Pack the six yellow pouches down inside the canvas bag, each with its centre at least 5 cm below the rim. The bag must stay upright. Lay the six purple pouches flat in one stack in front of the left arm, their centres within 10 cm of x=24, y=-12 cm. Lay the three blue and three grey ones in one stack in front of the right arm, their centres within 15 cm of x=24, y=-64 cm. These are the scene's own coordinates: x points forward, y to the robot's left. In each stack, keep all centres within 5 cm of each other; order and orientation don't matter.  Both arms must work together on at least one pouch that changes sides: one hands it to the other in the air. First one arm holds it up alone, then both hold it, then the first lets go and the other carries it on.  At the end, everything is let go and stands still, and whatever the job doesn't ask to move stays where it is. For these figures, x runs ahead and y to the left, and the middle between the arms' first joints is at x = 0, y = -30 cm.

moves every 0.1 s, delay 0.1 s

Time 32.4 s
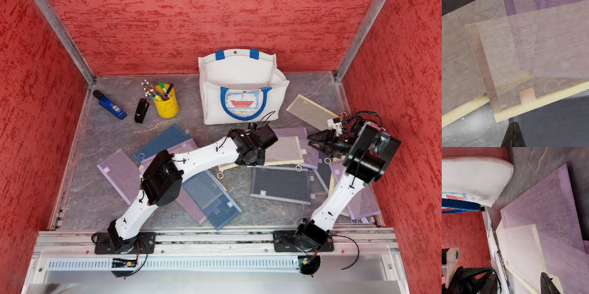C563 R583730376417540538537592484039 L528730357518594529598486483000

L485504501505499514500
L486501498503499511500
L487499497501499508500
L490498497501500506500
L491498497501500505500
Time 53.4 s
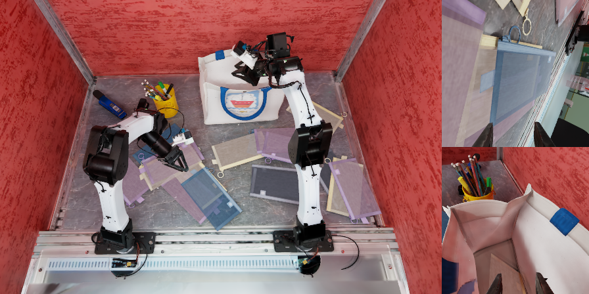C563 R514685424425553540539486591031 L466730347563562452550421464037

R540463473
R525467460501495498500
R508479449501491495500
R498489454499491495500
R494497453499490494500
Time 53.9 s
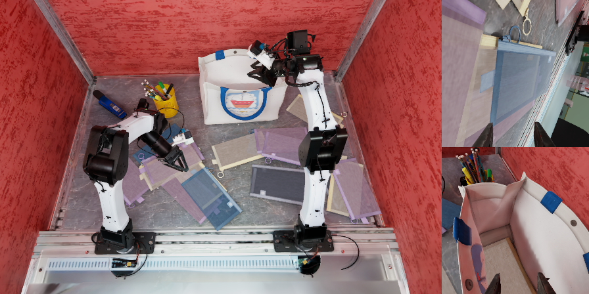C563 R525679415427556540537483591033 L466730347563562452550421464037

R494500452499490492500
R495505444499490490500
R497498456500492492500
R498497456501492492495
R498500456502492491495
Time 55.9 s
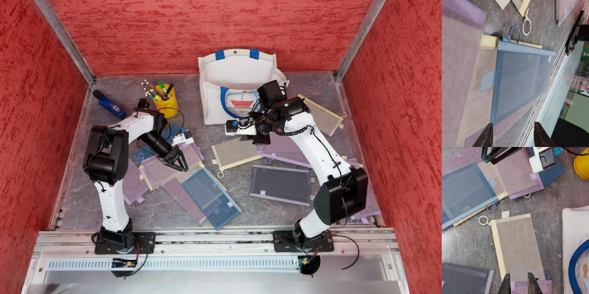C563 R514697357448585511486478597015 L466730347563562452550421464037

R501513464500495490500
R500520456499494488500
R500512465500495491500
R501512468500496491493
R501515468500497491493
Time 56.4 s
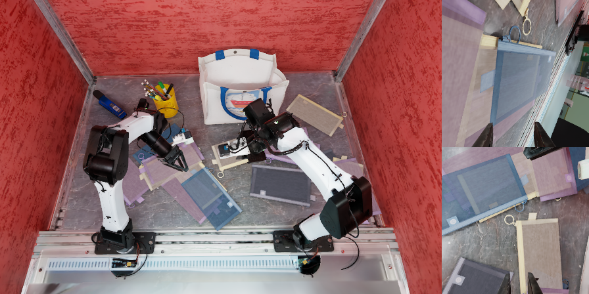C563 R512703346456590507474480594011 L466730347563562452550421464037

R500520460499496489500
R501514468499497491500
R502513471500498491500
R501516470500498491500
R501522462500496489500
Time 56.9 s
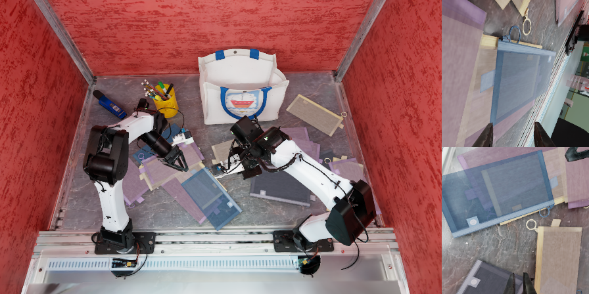C563 R509712331468595503461484591007 L466730347563562452550421464037

R502515470500498491500
R502515473501499491492
R501517473501499491492
R501523466500497489500
R503517473500498491500
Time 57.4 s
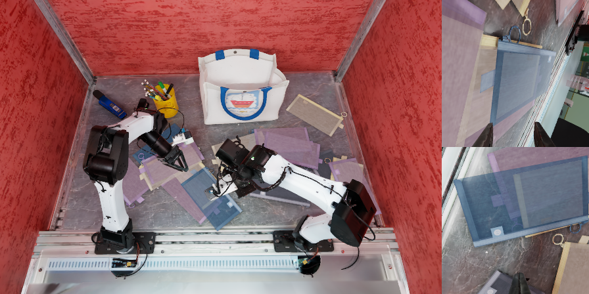C563 R506718320477597501451488586000 L466730347563562452550421464037

R503519476500499490500
R502524475500498489500
R501530470499497487500
R504525475499498489500
R505521482500500491500
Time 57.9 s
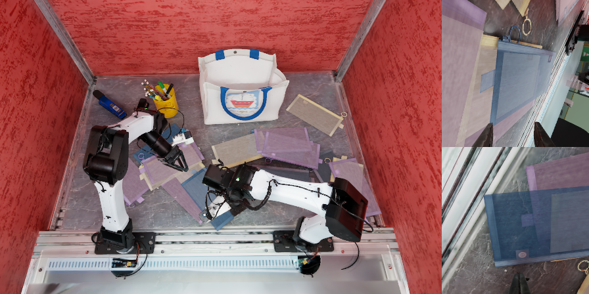C563 R503727309488599499442494581000 L466730347563562452550421464037

R506517486501501492500
R506518485500500492500
R507517487500500492500
R508514489500500492500
R508511491500501493500
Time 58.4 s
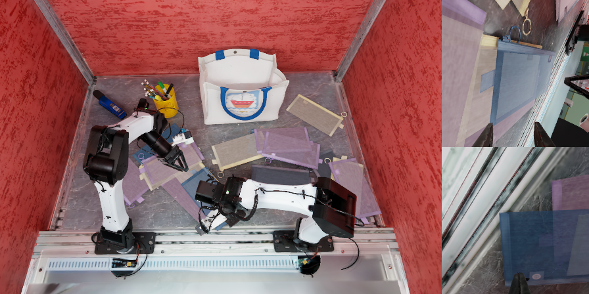C563 R502732304493600500439496579000 L466730347563562452550421464037

R509510492500501493500
R509509493500501494500
R510509493500501494500
R510510492500501494500
R511508494500501494500
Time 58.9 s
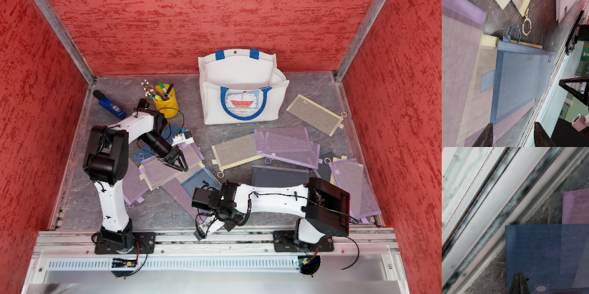C563 R500735302495600500437497578000 L466730347563562452550421464037

R511506496499501494500
R512504498499502495500
R512503498500502495500
R511502498500502495500
R512502498500502495500
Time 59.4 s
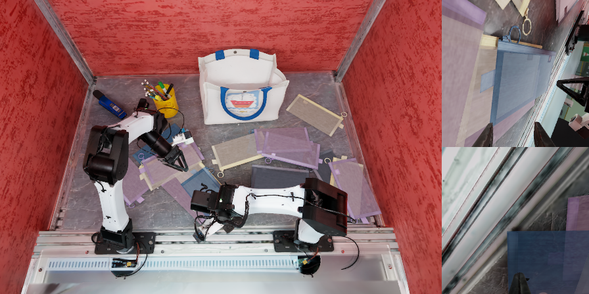C563 R500736301496600501437497577000 L466730347563562452550421464037

R511502498499502495500
R511502498499501496500
R508501498499500497500
R505501499
hold
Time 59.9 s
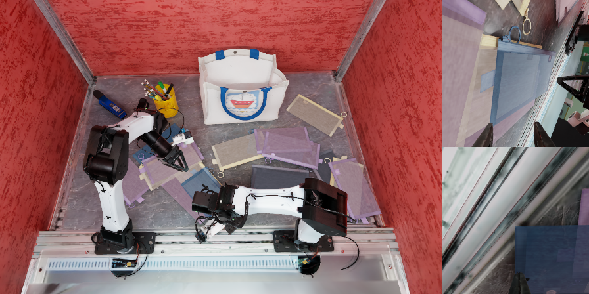C563 R503737301500600500438500578000 L466730347563562452550421464037

hold
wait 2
R504506506500502501500 L509499505500501500500
R508511510500503501500 L516499510500503500500
R507511510501503501500 L516499510
R500507509501502503500 L514501500
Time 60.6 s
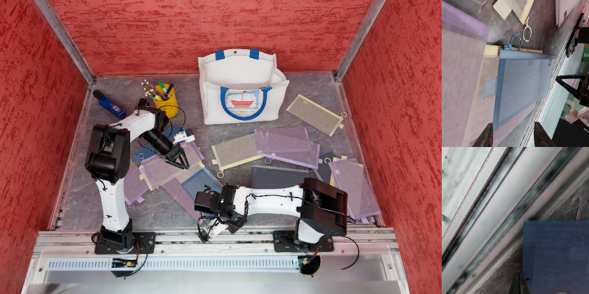C563 R507740301504600499440503580000 L468730351562562452549422461037

R493504506501500504500 L511502491
R492502505501499504500 L510503490
R494501504501499503500 L511504490
R495501504501499503500 L509503493
R496501503 L507500496
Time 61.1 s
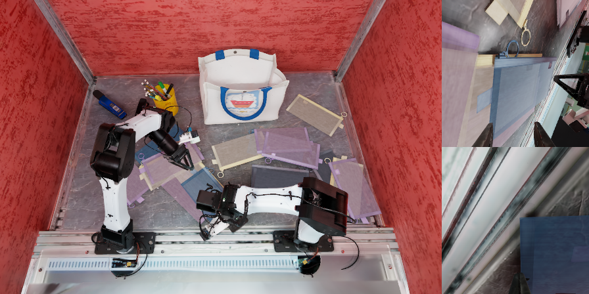C563 R506741302502600499440502580000 L471732348560562450550422463037

R496504503 L505499498
R496507504 L505498499
R496509503 L504497498
R496509503 L504497498
R497509502 L504497498
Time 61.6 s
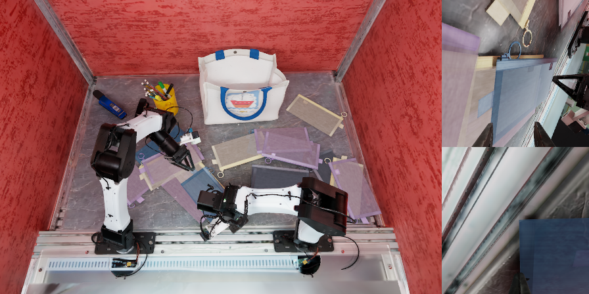C563 R506743302501600500440501580000 L471732348560562450550422463037

R499509502 L504496499
R499507502 L503495500
R498505502 L501495501
R499505502 L500496501
R500505502 L500498501
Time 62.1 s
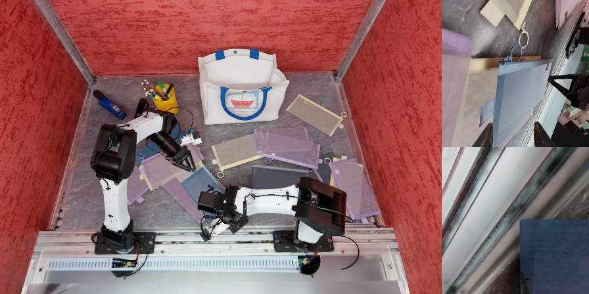C563 R506744302501600500440501580000 L472731348561562451549421463037

R500505502
R500505502
R500504501
R500503501
hold
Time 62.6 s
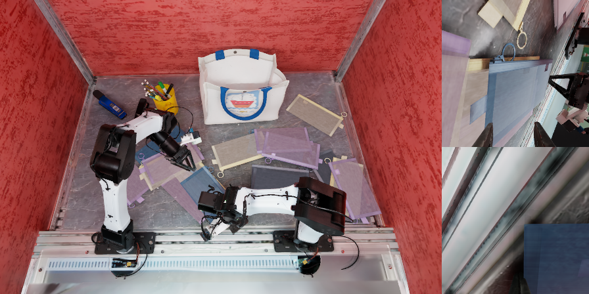C563 R506745302500600500440500580000 L472731348562562451549421463037

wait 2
R500494499
R499488498
R497488502
R494488506
R493492506
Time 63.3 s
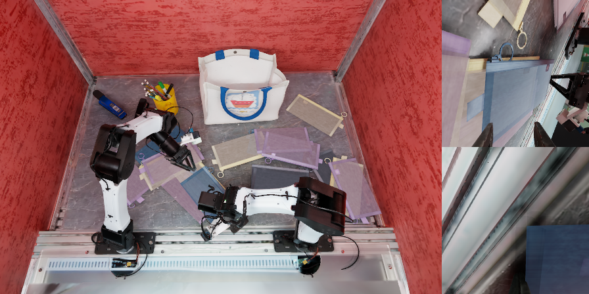C563 R506744303500600500440500580000 L472731348562562451549421463037

R494497505
R495500502
R495500501
R496502501
R498504500
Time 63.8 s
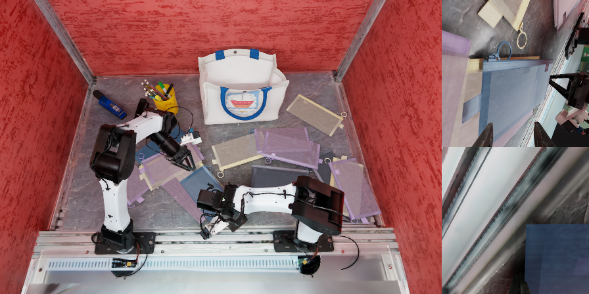C563 R506745303501600500440501580000 L472731348562562451549421463037

R500507500
R501509500
R502512499
R503515499
R504515499
R504515499
R503515499
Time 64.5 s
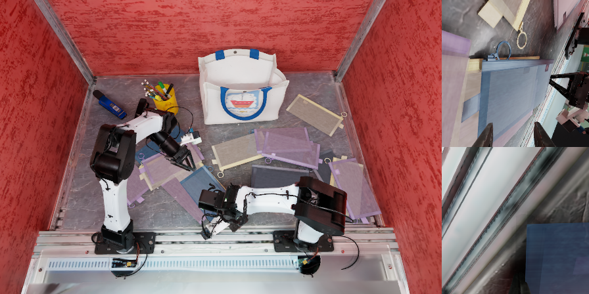C563 R506745303498600500440499580000 L472731348562562451549421463037

R504515499
R504515499
R503515499
R503515499
R504515499
R504515499
R503515499
R504515499
R504515499
R504515499
R504515499
R502501499
R500488500
R497488503
R493489507
R493494507
R496499504
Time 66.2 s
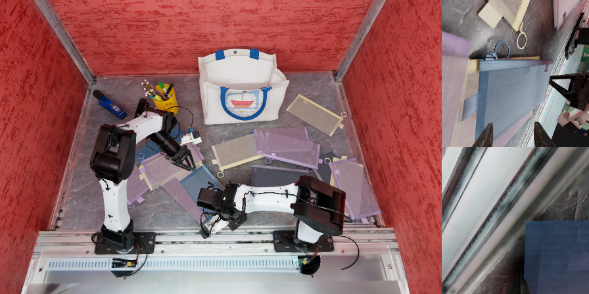C563 R505744305500600500440500580000 L472731348562562451549421462037

R497500501
R496500501
R498502500
R499505500
R501507499
R503510499
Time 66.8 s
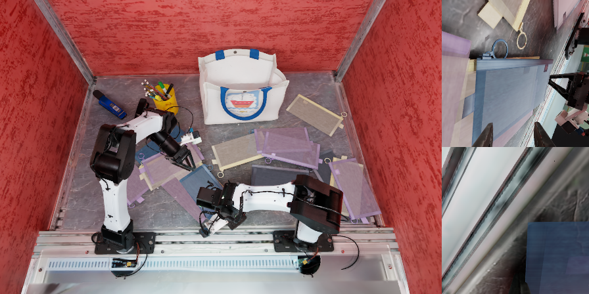C563 R505745305500600500440500580000 L472731348562562451549421462037

R504513498
R505515498
R505516498
R505516498
R505516498499500497500
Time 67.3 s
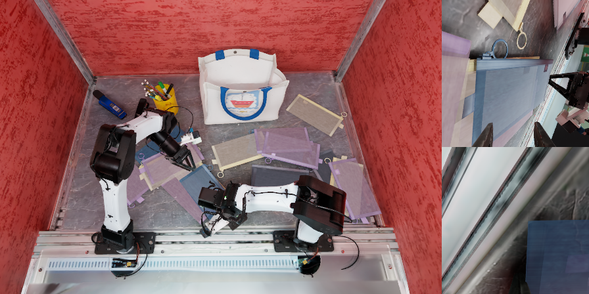C563 R505745305498600501440498580000 L472731348562562451549421462037

R505516498499500497500
R505516498499500497500
R505516498499500497500
R505516498499500497500
R505516498499500497500
R505516498499500497500
R505516498499500497500
R505516498499500497500
R505516498499500497500
R505516498499500497500
R505516498499500497500
R505500498499500497500
R506485498499500497500
R511475500499500497500
R515466502
R509468503
R504475501
R501484500
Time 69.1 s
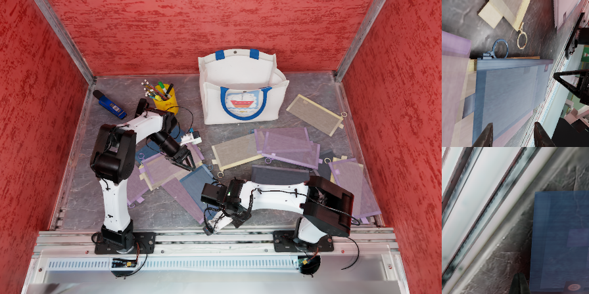C563 R509739306500600500440500580000 L472731348562562451549421463037

R500488499
R498488500
R497488501
R497489501
R498492500
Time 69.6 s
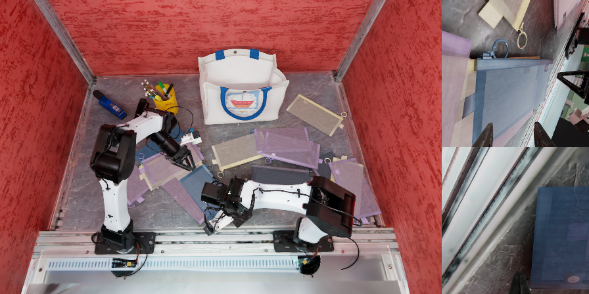C563 R509737306501600500440501580000 L472731348562562451549421463037

R500496500
hold
hold
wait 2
R494504506 L492495502
R489508512501502500500 L485491505
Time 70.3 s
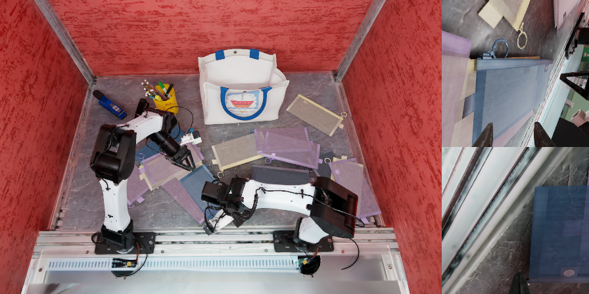C563 R509736306500600500440500580000 L472731348561562451549421462037

R489512512 L475493506
R492515508 L469497507
R496513504 L474501502
R498511502 L489504495
R500511501 L503504491499503500500
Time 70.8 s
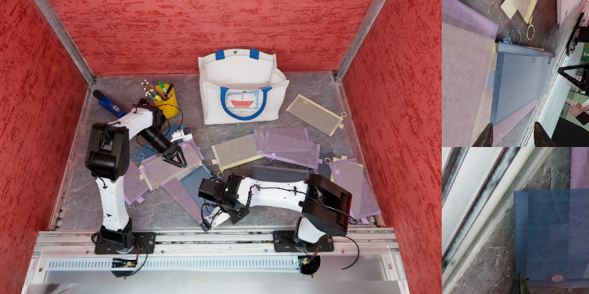C563 R506738308499600501441499581000 L463730351562562452550421463037

R501512500 L509504489499503500500
R503513500 L509506488
R504513500 L506505492
R504512499 L503503496
R504515499 L502501499
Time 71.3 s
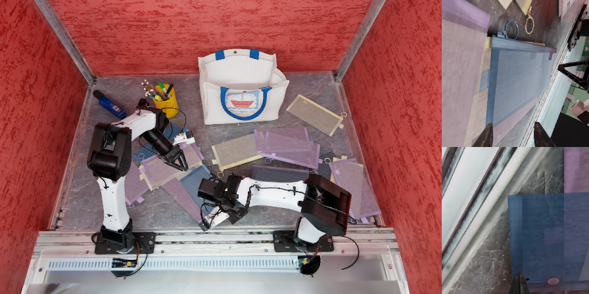C563 R505738309498600501441498581000 L465731348560562449548421462037

R505518499 L501501499
R505520499 L501501498
R504519499 L501501498
R504518499
R505518499 L502498500
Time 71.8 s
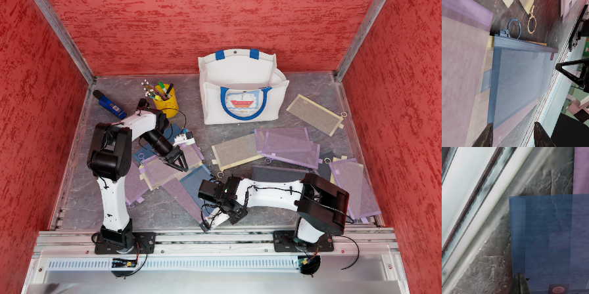C563 R506741309499600501441498581000 L465732348560561449549421463037

R506516499 L502497501
R505514499 L502497501
R504512499 L502496500
R504511499 L501496500
R505511499 L501496500
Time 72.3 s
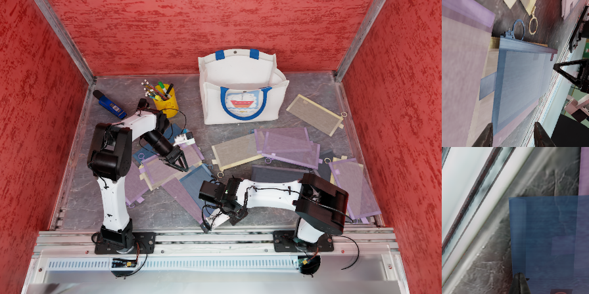C563 R506743309498600501441498581000 L466732348560561449549421463037

R505511499 L500497500
R505509499 L500498500
R503505499
R503505499
R503505499
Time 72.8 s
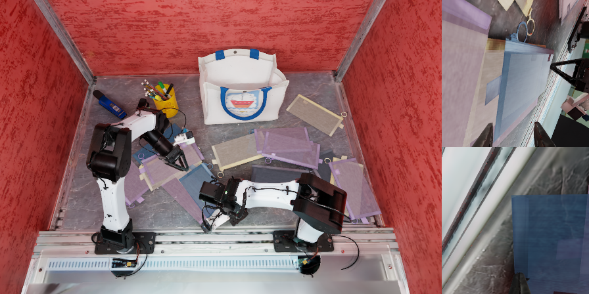C563 R507744308499600501441499581000 L466731348561561450549421462037

R504505499
R504505499
R504505499
R504505499
R504504499
R504504499
R504505499
R504505499 L494512500
R504505499 L489523500500499500500
R504504499 L493524499
R504504499 L498522500
R504504499 L502517501
R504504499 L504513500
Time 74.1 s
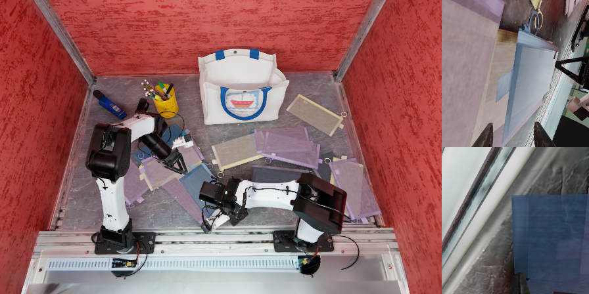C563 R507744308499600501441499581000 L464735346562561451548421462037

R504504499 L510510495
R504504499 L517508489
R504505499 L522506486
R504504499 L523502488
R504504499 L517502497
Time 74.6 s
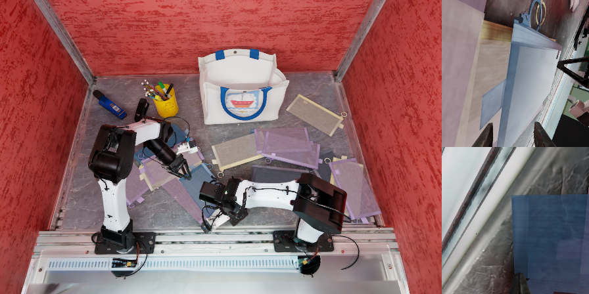C563 R507744308499600501441499581000 L469738340560561448549421463037

R504504499 L510504502
R504505499 L504507505500498499480
R504504499 L500509507500498499480
R504504499 L498510507500499499472
R504505499 L496512507499499501479
